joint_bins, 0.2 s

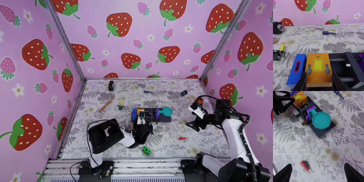R joints -18 62 53 -64 -39 -64, 232 -272 182, 41 53 -74, 78 -63 -1, 91. L joints -62 108 37 43 -57 -22, 303 32 86, 96 -4 -26, -5 -100 -3, 43. Camera -123 66 883, 64 0 -77, -1 -100 0

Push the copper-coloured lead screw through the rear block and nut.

128 128 128 128 128 128 254 141 103 122 104 143 141 120
